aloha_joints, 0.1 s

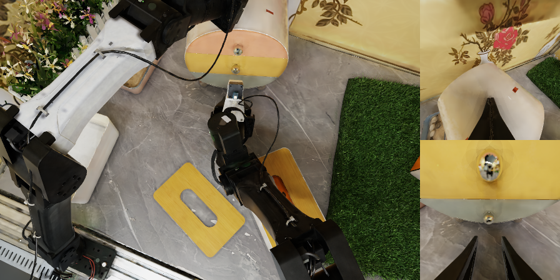R joints 47 134 83 22 27 14, 471 82 52, 87 26 -42, 29 -96 1, 41. L joints -16 122 121 -30 7 5, 588 125 274, 79 -33 -51, -40 -92 -2, 0. Camera 162 13 742, 27 12 -96, 37 -93 -1
[-0.272, 2.133, 2.112, -0.521, 0.122, 0.087, 0.00, 0.814, 2.335, 1.453, 0.380, 0.469, 0.246, 0.43]

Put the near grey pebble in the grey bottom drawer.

[-0.276, 2.145, 2.114, -0.546, 0.136, 0.091, 0.00, 0.814, 2.335, 1.450, 0.378, 0.470, 0.244, 0.43]
